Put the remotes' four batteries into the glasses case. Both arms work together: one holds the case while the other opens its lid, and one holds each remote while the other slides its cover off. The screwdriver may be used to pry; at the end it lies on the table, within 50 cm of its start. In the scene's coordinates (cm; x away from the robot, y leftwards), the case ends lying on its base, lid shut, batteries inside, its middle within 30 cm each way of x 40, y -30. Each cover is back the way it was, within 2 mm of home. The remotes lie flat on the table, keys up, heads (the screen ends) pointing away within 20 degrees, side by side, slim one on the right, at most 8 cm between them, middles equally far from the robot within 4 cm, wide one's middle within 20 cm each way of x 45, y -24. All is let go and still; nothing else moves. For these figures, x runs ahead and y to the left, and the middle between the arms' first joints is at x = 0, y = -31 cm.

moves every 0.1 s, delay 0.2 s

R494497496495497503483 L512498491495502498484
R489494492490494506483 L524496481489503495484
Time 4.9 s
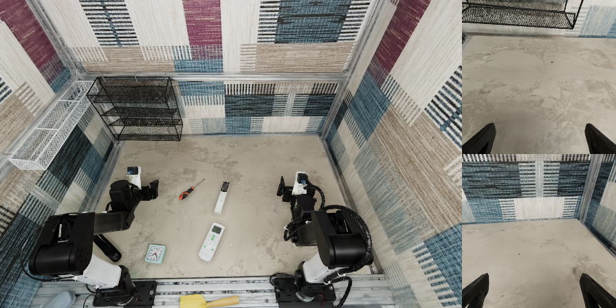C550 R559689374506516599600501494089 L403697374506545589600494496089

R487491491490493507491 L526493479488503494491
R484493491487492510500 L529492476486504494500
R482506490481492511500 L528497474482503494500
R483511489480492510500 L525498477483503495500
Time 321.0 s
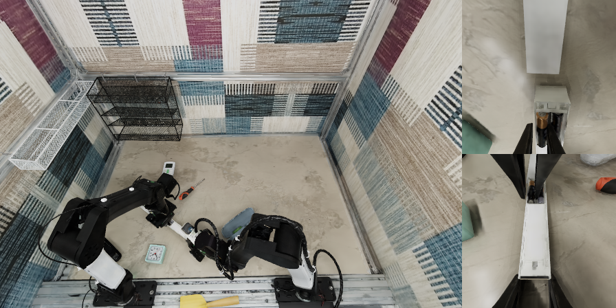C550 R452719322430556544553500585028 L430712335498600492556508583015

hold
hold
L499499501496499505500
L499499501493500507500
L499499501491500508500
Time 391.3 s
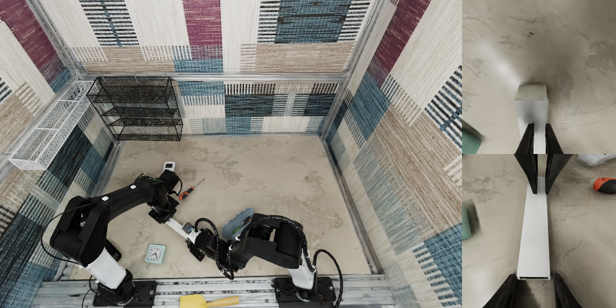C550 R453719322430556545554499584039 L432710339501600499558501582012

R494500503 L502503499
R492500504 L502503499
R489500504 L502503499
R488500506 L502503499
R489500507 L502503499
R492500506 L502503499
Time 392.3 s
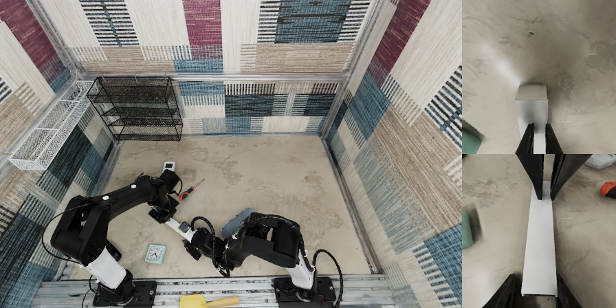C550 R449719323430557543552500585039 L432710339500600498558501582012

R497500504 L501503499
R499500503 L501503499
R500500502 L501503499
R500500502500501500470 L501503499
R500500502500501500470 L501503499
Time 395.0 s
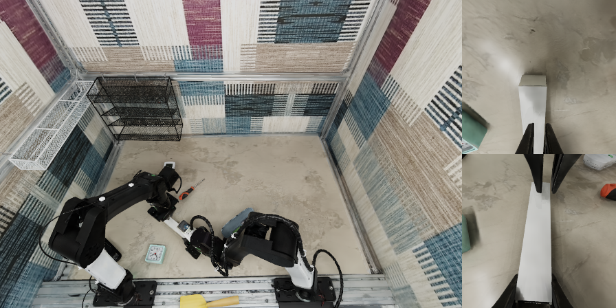C550 R448719324430556544553500585028 L432706339501600497558501582012

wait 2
L499486501501501500500
L499471501
L499463501502502499500
L499463500505507495500
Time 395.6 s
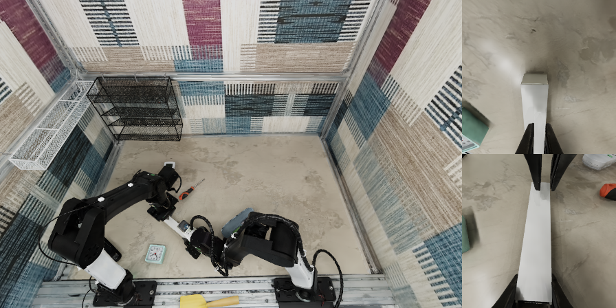C550 R448719324430556544553500585028 L432703340501600498558501582012

L497468497506512491500
L496476496508516489540
L498482500511518487540
L501488500512520488525
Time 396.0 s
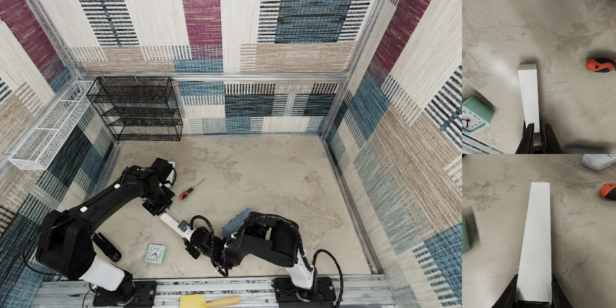C550 R448719324430556544553500585028 L431689341510599509565487575041

L503493501513522488505
L504493505516522489500
L504491508518522489500
L505490509520522491500
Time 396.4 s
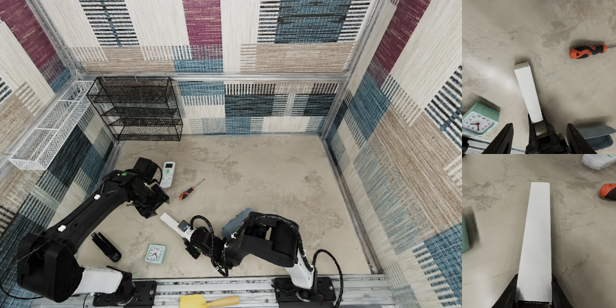C550 R448719324430556544553500585028 L429684339522596518574472560055

L506489511522522491500
L507490512523522493500
L507489513524522494500
L508489514525522495500
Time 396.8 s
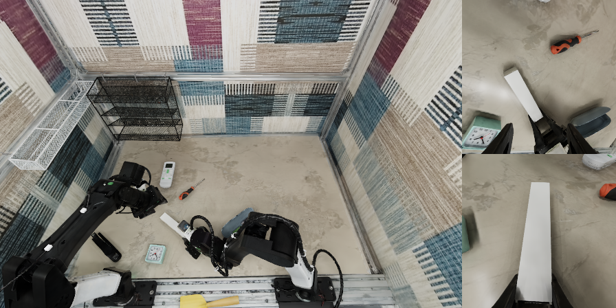C550 R448719324430556544553500585028 L428682339532591528580459543055

L508489514526521496500
L509489515527521497500
L509488516528520498500
R501485501499500500490 L510488517528519499500
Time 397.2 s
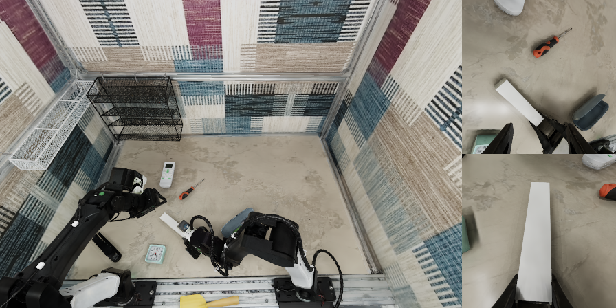C550 R448719324430556544553500585028 L429680339540583539585450519055

R502470502498501501490 L510488517528518500500
R502467501 L509488516523515500500
R502457508491503505490 L509488516524515501500
R502448517486506509490 L509488516526516501500
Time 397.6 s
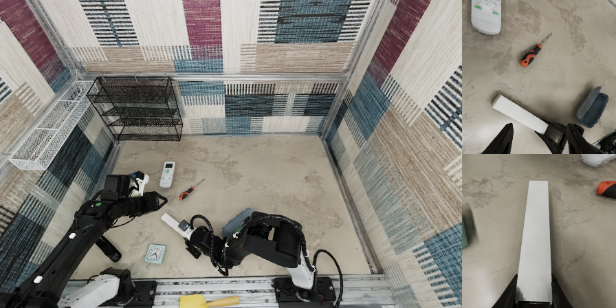C550 R451717324434561544554498584028 L430679340546575548586450496055

R502444522481508512490 L509489515529517502500
R499442522478509515490 L510488516531517503500
R497445517477508517490 L511485517532517503500
R497449513476508516490 L512484518533517504500
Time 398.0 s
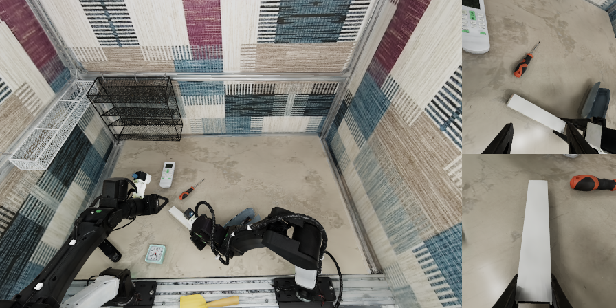C550 R457709331440568541564510576028 L431679342550567555586455476055

R497450512477508517490 L512484518534517504500
R496448512477509517490 L512484517535517505500
R495446513478509518490 L512483516535516505500
R494444513479509519490 L513481516536516505500
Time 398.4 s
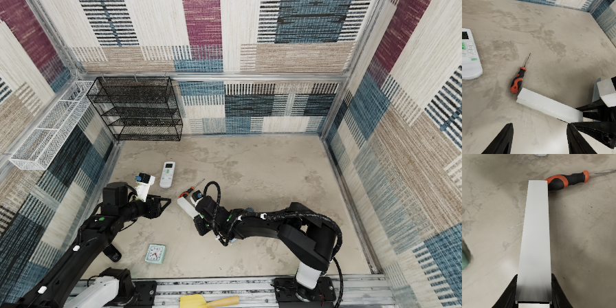C550 R462703336443575533573529561028 L433680344556556561583466456055

R493444512480510519490 L514480516537515506500
R493444511480510519490 L514481515537515506500
R491444511480510519490 L515483514536515506500
R491445511480510519490 L515482513537515507500
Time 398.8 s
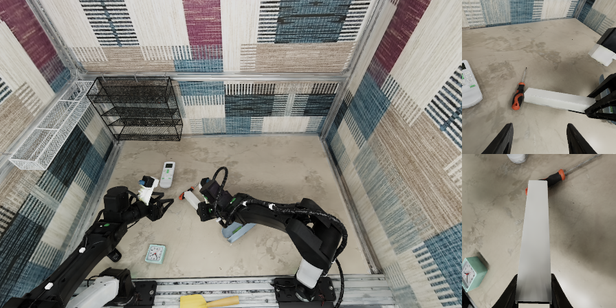C550 R465696342443578524580547537028 L435681347560543567578486439055

R491447510480510518490 L516481512538514507500
R490450509480510517490 L516479510539514507500
R490454508480510517490 L516478509539514507500
R489459508479510516490 L516477508540513507500
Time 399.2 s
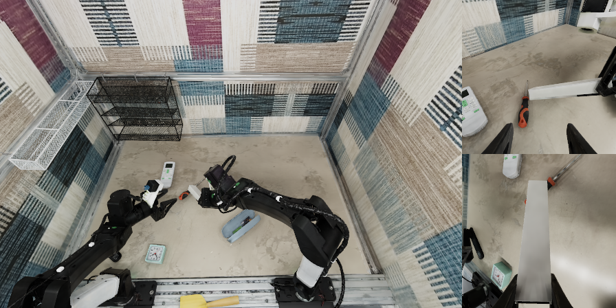C550 R466685346439578517579559514028 L438683350565532569571507430055

R489462507478510515490 L516476506540513507500
R488462507478510515490 L516476504541512507500
R488460507479510515490 L515474504541511507500
R488460506479510515490 L515474502542511507500
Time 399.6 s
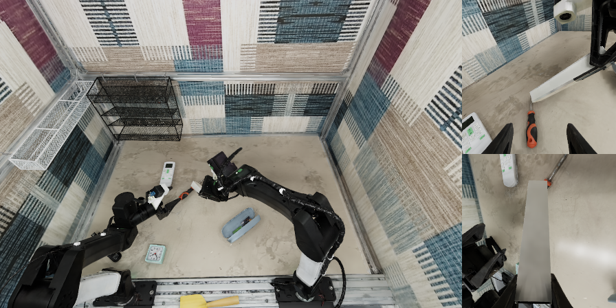C550 R466680349437577510577563491028 L440685353569522569563527427055

R488460506479510515490 L511473499534509504500
R488460506479510514490 L508473495527507502500
R488466503485506513490 L505473493521505500500
R489467502486506513490 L504480493515504500500
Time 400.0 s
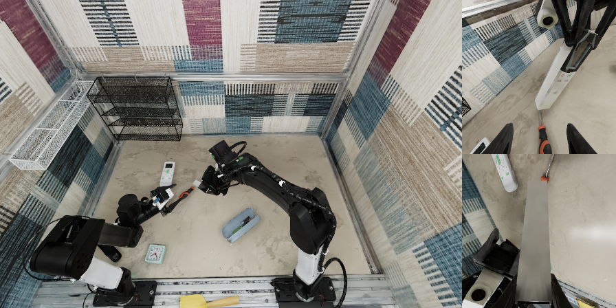C550 R466674353435576504570562466028 L443684356573510568556547432055

R489468501487505512490 L504487493510503500500
R489467504488505512490 L503491493508503500500
R488468504493503512490 L503492494507502500500
R489470502493502512490 L502491496506502500500
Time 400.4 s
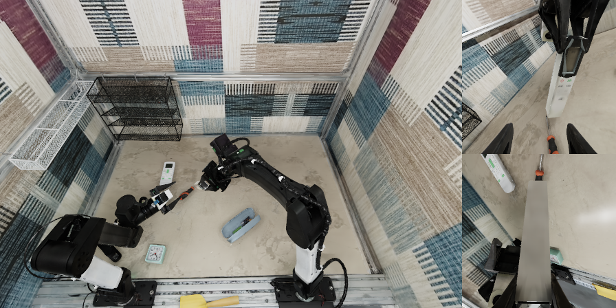C550 R465671354433575499565557450028 L443681355574505567555552435055

R489470502493502512490 L501492498505501500500
R489468505492503512490 L500494500503500499500
R489468506492503512490 L500496500
R489470504494502512490
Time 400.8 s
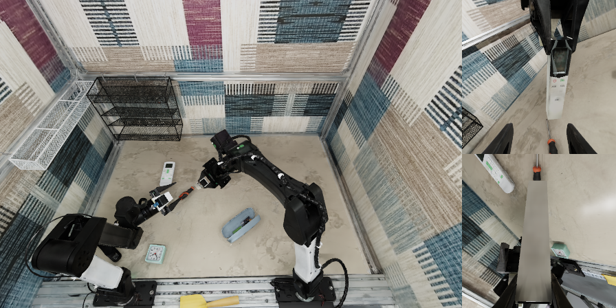C550 R465669355432573496561553441028 L444679354575502566554555436055

R489473501497500512490
R490476499499498511490 L499502501
R489476500501497511490 L499502501
R489476501502497511490 L499502501
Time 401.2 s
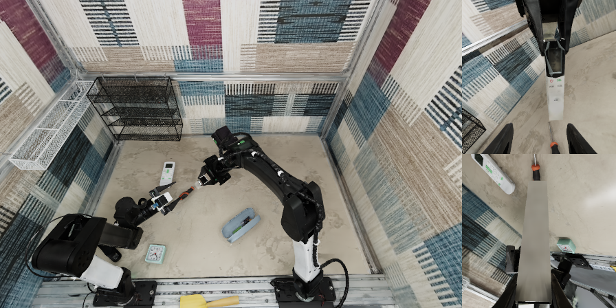C550 R465667356431572494558550435028 L444678354576501565554556437055

R489476502503497511490 L499502501
R490478502503498510490
R492482502503498508490
R495487501503499506490
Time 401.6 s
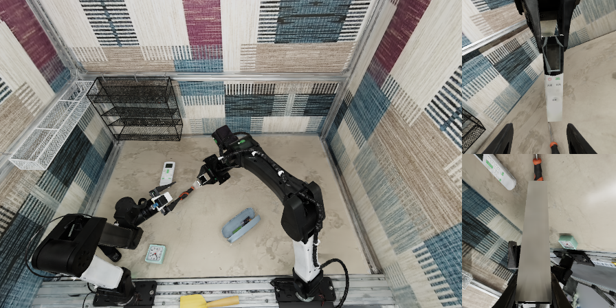C550 R464665356428569493556552435028 L444678354576501565554556437055

R497490501503499504490
R499493500
R501495499
R502496499
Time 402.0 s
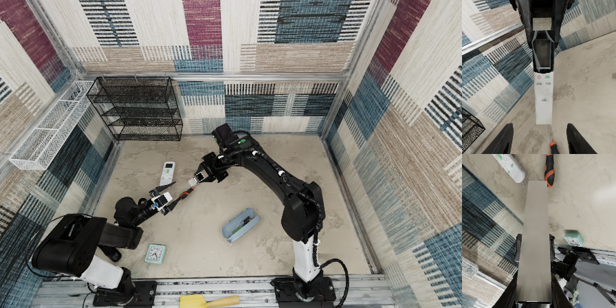C550 R462662356425565493554555437028 L444678354575501566554555437055

R502497499
R502497499
R502498499
R502499499
R501502499
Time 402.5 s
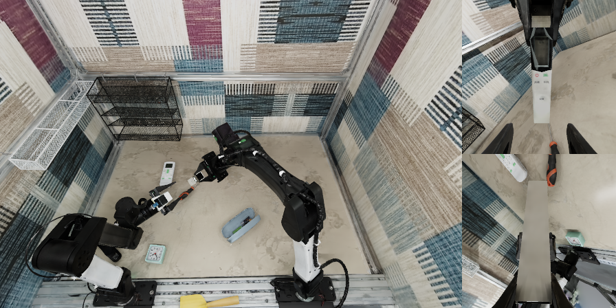C550 R462661356424565494554556437028 L444678354575501566554555437055

R501503500
R501504500
R501504500
R501504500
R501503500
R500503500
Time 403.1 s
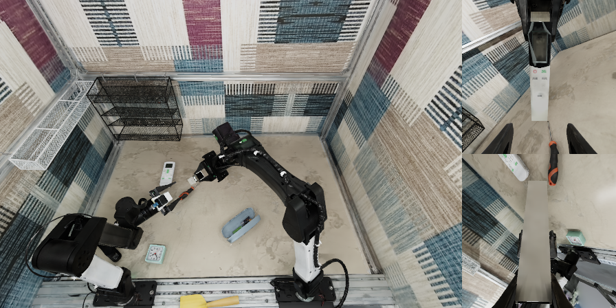C550 R462661356424565494554557437028 L444679354575502566554555436055

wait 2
L510500509
L519501517501500501500
L518498517
L516492520504499501500
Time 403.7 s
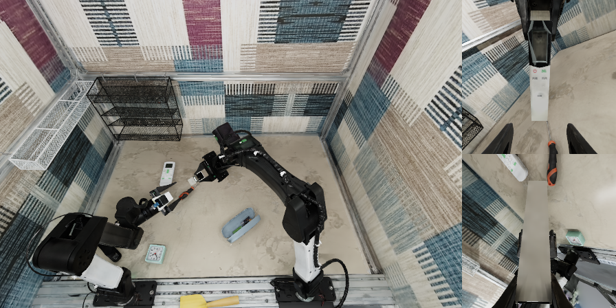C550 R463661356424565494554556437028 L448681355576504564553553434055

L513491519504498501500
L514493520504498501500
L511494516503499501500
L509494514503499500500
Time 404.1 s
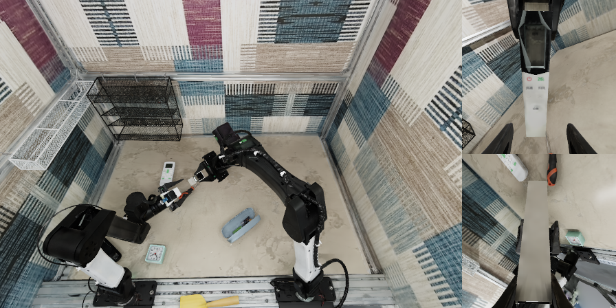C550 R463661356424565494554556437028 L452681360576504565553554435055

L508492512504499500500
L509492512504499500500
L509491511504500500500
L508490511504499500500
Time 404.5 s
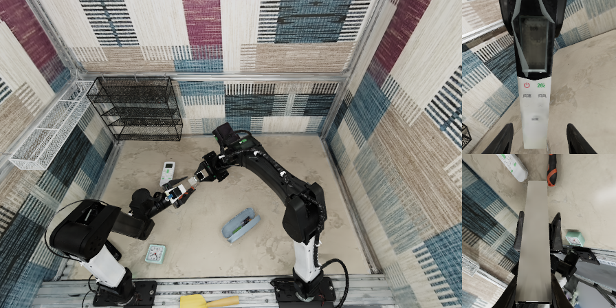C550 R463661356424565494554556437028 L454682362575505565553554435055

L508491511504500500500
L507492510504500500500
L505492508504500500500
L504491506504500500500
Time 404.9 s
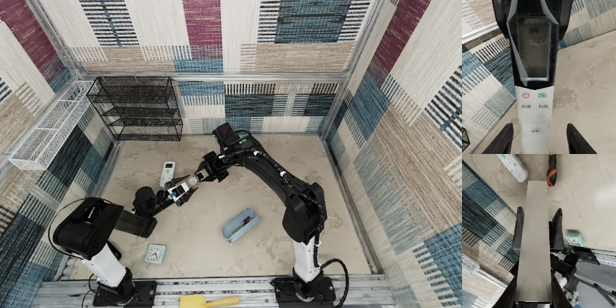C550 R463661356424565494554556437028 L456681364575505565553554435055

L503490504504500500500
L503490504504500500500
L503490504504500500500
L503489504504500500500
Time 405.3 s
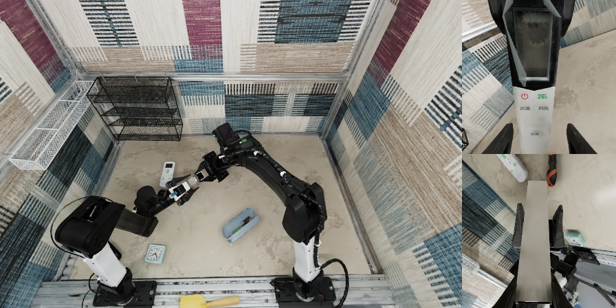C550 R463661356424565494554556437028 L456682365575505566554554435055

L502490504504500500500
L501493502503500500500
L500495501
L500496500
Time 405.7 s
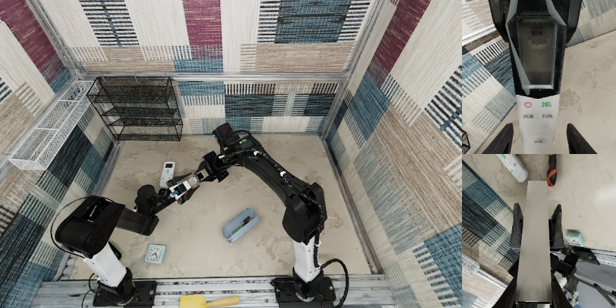C550 R463661356424565494554556437028 L457680366575504566553555436055

L500496500
L500496500
L500497500
L500497500
hold
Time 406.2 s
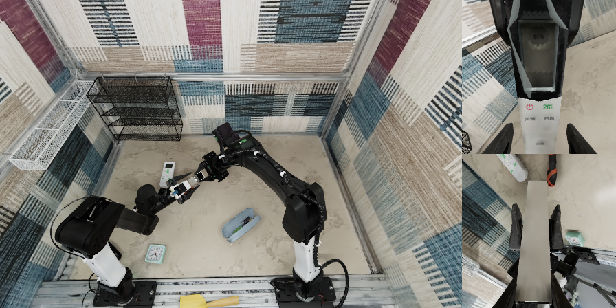C550 R463661356424565494554556437028 L457680366575503566553556436055

L500499500500500500460
L500500500500500500460
L500501500500500500479
L499500500500500500490
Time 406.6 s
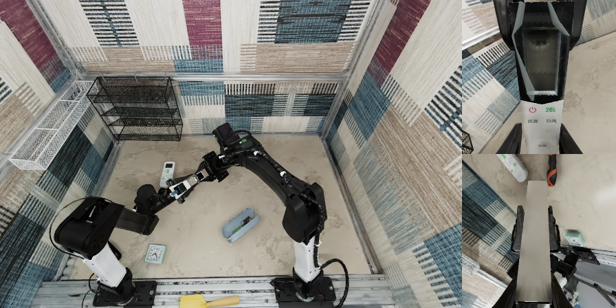C550 R463661356424565494554557438028 L457679366575503566553556436028

L500500500500500500490
L500500500500500500489
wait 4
R501501499499500499529
R501501499499500499529
R501501500499500499522
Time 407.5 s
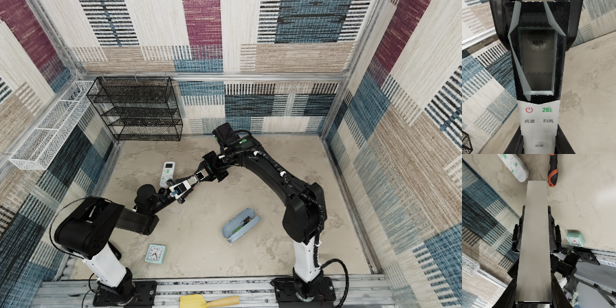C550 R463661356424565494554557438034 L457679366575503566553556436028

R500500500
hold
R499499501
R499499502
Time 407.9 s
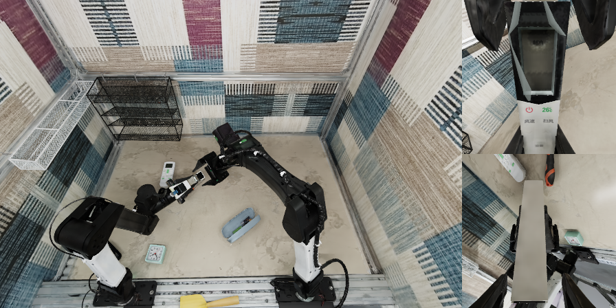C550 R463661356425566493554555437056 L457679366575503566553556436028

R499498502
R499498502
R512489502
R525482501
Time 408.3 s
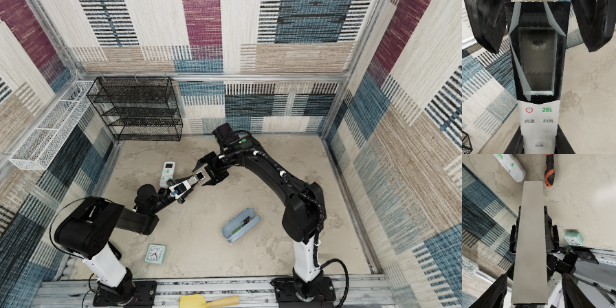C550 R463661356425566493554555437056 L457679366575503566553556436028

R530479501
R537481493504496498500
R540481483508492496500
R535481478509491496500
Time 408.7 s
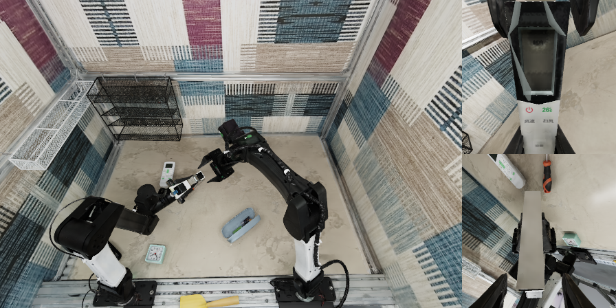C550 R470660359427568495555554436056 L457679366575503566553556436028

R535489473512488493500 L497503503493497499490
R537502471514486489500 L494506506485495499490
R539513470514484486500 L491508508478492498490
R540516471515483485500 L490510510474491498490
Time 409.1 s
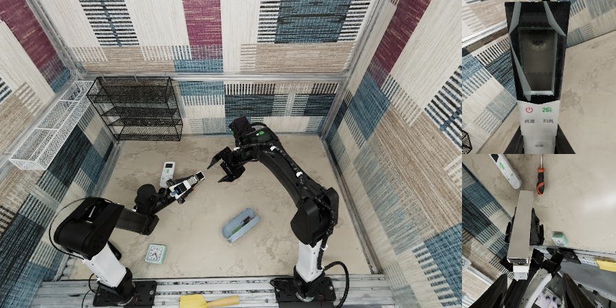C550 R480657353431572495564557448056 L457680366574506567554554435028

R539515473515482485500 L489517510471490498490
R538515474515481485500 L489523509468490499490
R535516475514480485500 L488526508467489499490
R533518475513479484500 L487524507468488499490
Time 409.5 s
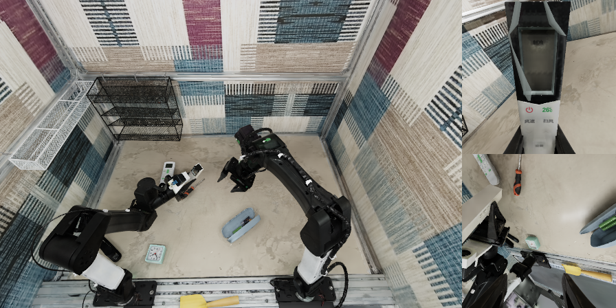C550 R490663345443582494579552468056 L455679369569519570561538430028

R531520474511478484500 L485523507468487499490
R529520474510477485500 L485523507469486500490
R526521473509476485500 L484522507469485501490
R524521474509476486500 L484522506470485501490
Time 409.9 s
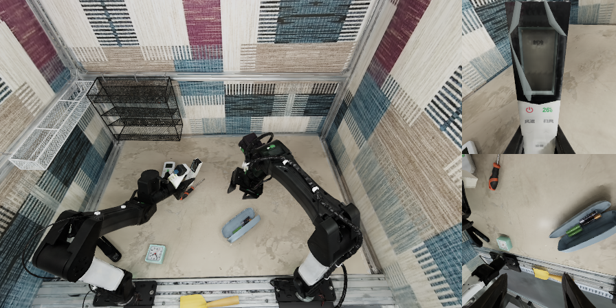C550 R500670339459591493591540492056 L452683372560540569570517430028

R522521475509476486500 L484522505470485501490
R521522476508476486500 L483524505470484502490
R518522478508475487479 L483529505469484503490
R517522479508475487479 L482532504468484504490
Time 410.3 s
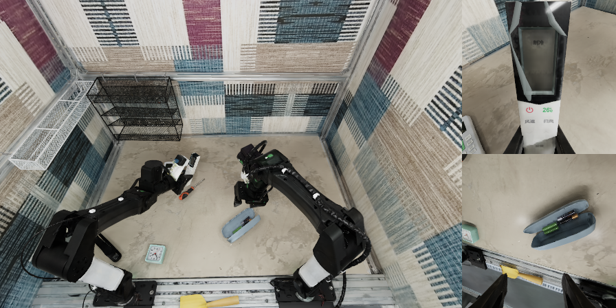C550 R506677332472596492595529514056 L450683375552554567577504437028

R516522481508475488488 L482534503469483505490
R516521482507476488500 L481532502469483505490
R516522483507476488500 L481531501470483506490
R516523483507476488500 L481531501470482506490
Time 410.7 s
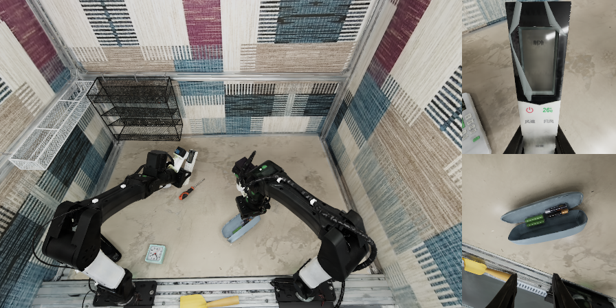C550 R510685325488599491590515542036 L446688380539573557587491451028

R516529483506479490500 L481531500471482507490
R515535485505483492500 L480531499471482508490
R512527490504489495500 L483527494476486507490
R507515496504493498500 L482527494476486508490
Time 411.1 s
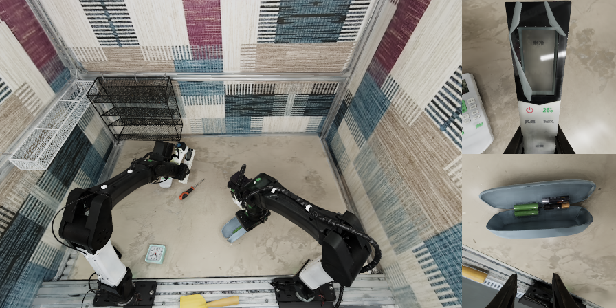C550 R514695320500600493580505559036 L444692385527585545594487467028

R503503500504497500500 L481527494475485509490
R503500499503498500500 L480528499473484510490
R505500496 L478530497472482511490
R506500495 L476535492471482513490
